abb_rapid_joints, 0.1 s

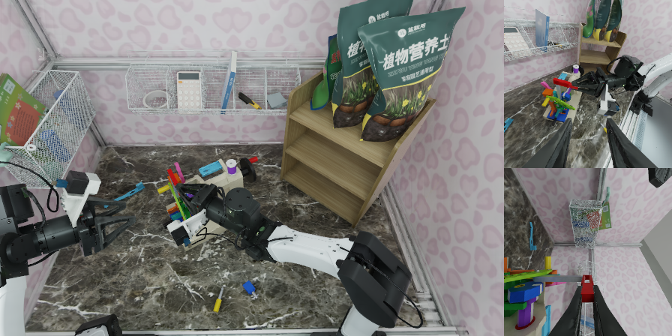R joints 53 94 60 37 -6 -90, 296 122 298, 51 86 4, -2 -3 100, 15. L joints 17 52 79 -76 62 35, 186 206 374, 55 -76 -35, -76 -63 17, 45. Camera -122 -55 879, 64 0 -77, -1 -100 -1
T_ROB_R: MoveAbsJ [53.4,94.1,59.8,37.0,-6.3,-90.5], vmax, fine, tool0;
T_ROB_R: g_MoveTo 14.8;
T_ROB_L: MoveAbsJ [16.8,52.0,79.5,-75.6,61.9,34.6], vmax, fine, tool0;
T_ROB_L: g_MoveTo 45.0;

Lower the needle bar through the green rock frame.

T_ROB_R: MoveAbsJ [53.7,95.5,57.8,39.1,-5.5,-90.4], vmax, fine, tool0;
T_ROB_R: g_MoveTo 0.0;
T_ROB_L: g_MoveTo 45.3;
